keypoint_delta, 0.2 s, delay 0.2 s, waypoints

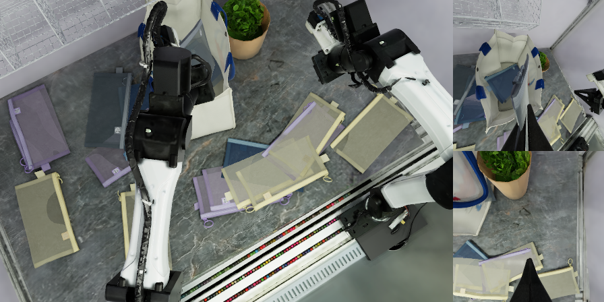R 220 816 430, -23 89 38, 86 0 51, 0. L -69 690 342, 12 67 73, 94 -31 13, 3. Camera 1010, 0 97 26, 100 0 0

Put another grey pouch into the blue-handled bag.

R500500500501500501501499501 L486580564497501500505499501
